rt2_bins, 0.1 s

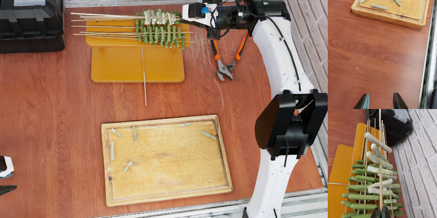R 528 -150 239, 31 82 -48, 85 -2 52, 1. L 143 268 129, 26 -65 -71, -92 -38 1, 27. Camera -4 -5 872, 40 -11 -91, -5 -99 10

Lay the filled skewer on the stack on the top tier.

0 129 127 128 128 128 128 255 128 128 128 128 128 128 175
